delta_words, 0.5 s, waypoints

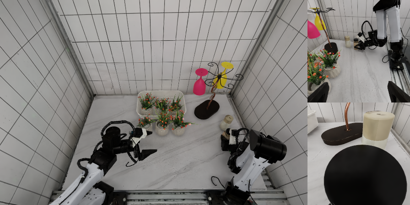R 441 868 463, -2 33 94, 100 2 1, 40. L -20 645 321, 95 19 25, 25 0 -97, 85. Camera 905, -1 75 66, 100 2 0

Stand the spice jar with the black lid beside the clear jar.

R right 4 down 1 cw 1 tipright 1 close 40 L right 0 open 1
